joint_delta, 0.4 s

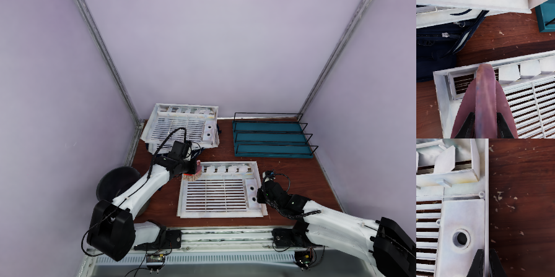R joints 46 53 16 -16 20 42, 202 -180 41, 62 15 -77, 0 -98 -19, 4. L joints -24 74 52 -35 5 -16, 295 158 140, 46 -31 -83, -22 -95 22, 18. Camera -116 77 861, 63 0 -78, -1 -100 -1

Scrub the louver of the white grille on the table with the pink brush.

R504500500500498502496 L424549563487459437482
